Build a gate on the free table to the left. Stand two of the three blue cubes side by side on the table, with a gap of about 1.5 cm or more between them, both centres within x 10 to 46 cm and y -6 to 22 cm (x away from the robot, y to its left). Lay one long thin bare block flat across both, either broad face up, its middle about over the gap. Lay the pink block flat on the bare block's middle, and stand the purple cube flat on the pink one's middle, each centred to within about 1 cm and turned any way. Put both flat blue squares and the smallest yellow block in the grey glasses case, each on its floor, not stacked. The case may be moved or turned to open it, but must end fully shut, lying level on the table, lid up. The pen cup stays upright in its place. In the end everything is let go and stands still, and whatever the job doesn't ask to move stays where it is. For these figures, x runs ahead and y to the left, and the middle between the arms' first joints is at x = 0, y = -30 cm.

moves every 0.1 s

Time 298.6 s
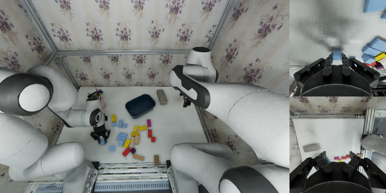C551 R561648367502600498501498400085e561560251 L430718328505590456599501512028e414556305

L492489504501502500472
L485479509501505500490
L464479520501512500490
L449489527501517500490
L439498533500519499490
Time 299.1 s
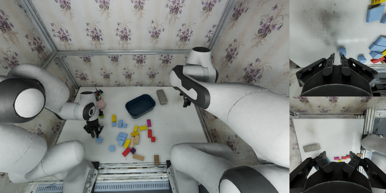C551 R561648367502600498501498400085e561560251 L417711336498591458600500496020e413554298

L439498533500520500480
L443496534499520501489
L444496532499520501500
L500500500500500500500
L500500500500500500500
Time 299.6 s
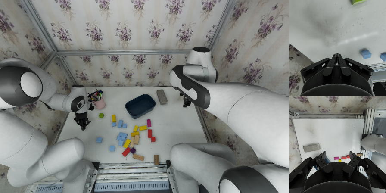C551 R561648367502600498501498400085e561560251 L393710348487591460595500469001e404556306

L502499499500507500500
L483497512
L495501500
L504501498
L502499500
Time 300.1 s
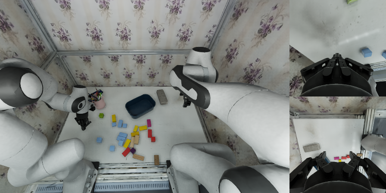C551 R561648367502600498501498400085e561560251 L391710349485591461594500465001e405556305

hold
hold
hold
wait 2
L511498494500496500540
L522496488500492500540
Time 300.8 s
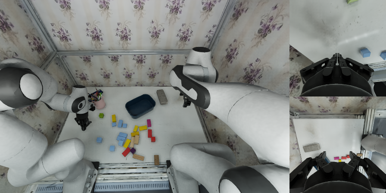C551 R561648367502600498501498400085e561560251 L394709348487591460595500469008e406556303

L536492480499488500540
L541490477499486500532
L543490476499485500524
L542491477500485500516
L536495480499488500508
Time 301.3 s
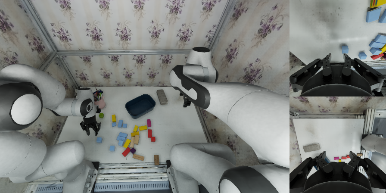C551 R561648367502600498501498400085e561560251 L415705336498590456600500495044e414554292

L530498483499490500500
L519504489499494500500
L512508494
L505506498
L503503500
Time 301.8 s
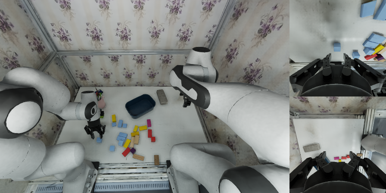C551 R561648367502600498501498400085e561560251 L422706332501590455600500502045e416554291

hold
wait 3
L500510500
L500520500
L500527500
L499524501
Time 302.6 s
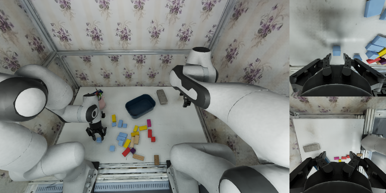C551 R561648367502600498501498400085e561560251 L423713331501589455600500502045e414555300

L498515503
L499510502
L499506501
L499504500
L499501501500499500460
